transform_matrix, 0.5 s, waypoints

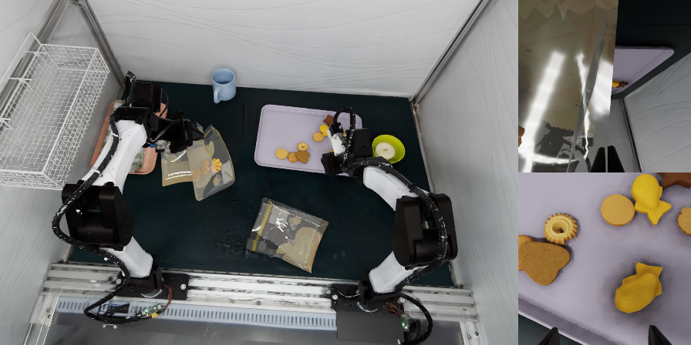R 414 -211 77, 57 21 -79, 35 -94 1, 58. L 388 196 199, 32 -65 -69, 95 25 20, 2. Camera -117 14 961, 47 1 -88, 6 -100 2
right matrix: 0.741 0.354 0.571 0.414 0.287 -0.935 0.208 -0.211 0.608 0.010 -0.794 0.077; gripper: 0.058
left matrix: -0.045 0.946 0.322 0.388 0.717 0.255 -0.649 0.196 -0.696 0.201 -0.690 0.199; gripper: 0.002

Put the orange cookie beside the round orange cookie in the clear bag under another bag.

right matrix: 0.765 0.180 0.618 0.427 0.134 -0.984 0.120 -0.240 0.629 -0.009 -0.777 0.067; gripper: 0.059
left matrix: -0.046 0.946 0.321 0.388 0.717 0.255 -0.649 0.196 -0.696 0.200 -0.690 0.199; gripper: 0.000
